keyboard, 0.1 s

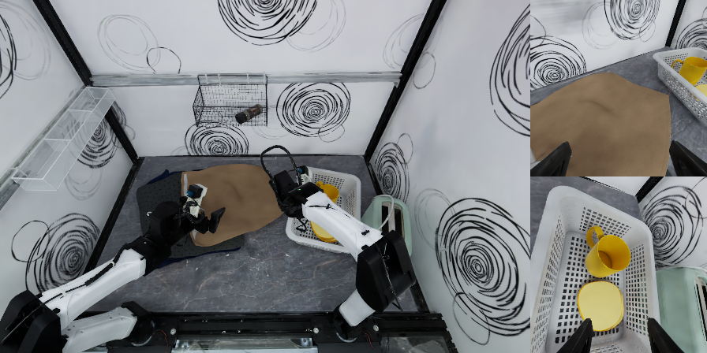R 173 683 474, 53 63 56, 83 -52 -20, 49. L -180 671 447, 49 33 81, 86 0 -52, 89. Camera 881, 0 76 65, 100 0 0

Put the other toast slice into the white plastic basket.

R> f1
